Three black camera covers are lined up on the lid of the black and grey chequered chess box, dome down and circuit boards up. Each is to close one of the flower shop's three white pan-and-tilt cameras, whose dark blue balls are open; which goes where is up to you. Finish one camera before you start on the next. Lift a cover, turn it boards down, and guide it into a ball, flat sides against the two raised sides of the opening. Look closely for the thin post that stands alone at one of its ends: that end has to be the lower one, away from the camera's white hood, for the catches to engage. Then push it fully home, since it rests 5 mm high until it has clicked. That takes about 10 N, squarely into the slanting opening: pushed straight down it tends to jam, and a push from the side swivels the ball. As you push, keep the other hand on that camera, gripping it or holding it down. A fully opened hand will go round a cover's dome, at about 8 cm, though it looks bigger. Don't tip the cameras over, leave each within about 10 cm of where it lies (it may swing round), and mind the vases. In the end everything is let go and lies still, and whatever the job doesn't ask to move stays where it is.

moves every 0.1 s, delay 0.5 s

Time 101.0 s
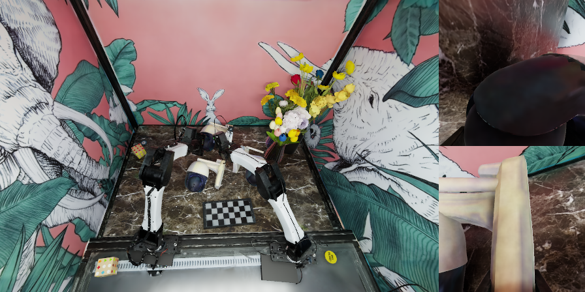C552 R521716426513555582596515475031 L488721423543566561512428569083

R497501499 L500498498
R498501499 L501498498
R498501499 L501499499
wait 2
R499501499500500500525 L501499500500500499514
R499501499500500500525 L502499500500500499511
R499501499500500500523 L502499500500500499510
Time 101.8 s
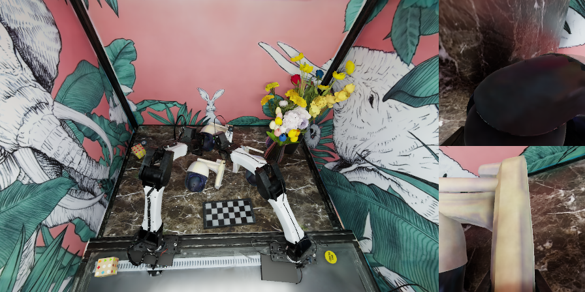C552 R520716425512556582596515475031 L488720422543567561512429569083

R502497502 L498502503
R504496503503503499500 L497505505502497502500
R504496503503503500500 L496505505502497502500
R504496503503503500500 L496505505501497502500
R503491496502502500500 L492498498
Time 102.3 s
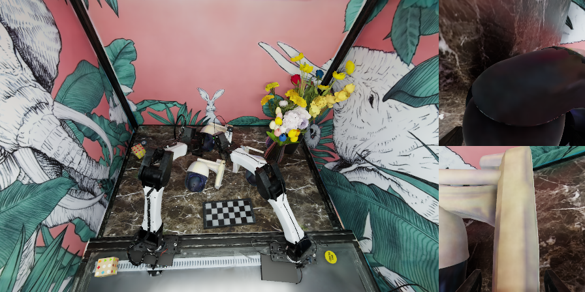C552 R519718424510558581596515477055 L489719421546566559512429570092

R502487489 L488492491
R499480477 L481483481
R495465470 L478473475
R494443470505501504539 L473464477503499501500
R495431472507500506539 L469464480502498501500
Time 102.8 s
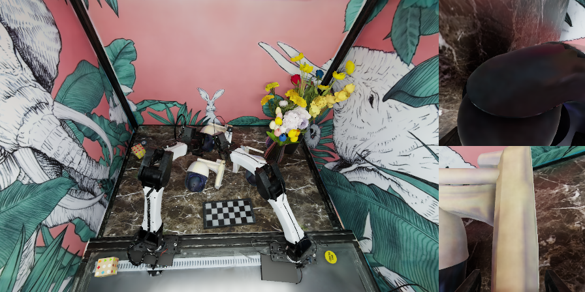C552 R519717424511558581596515477055 L489719421546566559512429570092

R501443482506501505522 L476481485
R506463491504502504500 L486498488497499502500
R506481497502502502500 L494512490495501502500
R506491497 L496517490494501502500
R506491497 L496514492495501501500
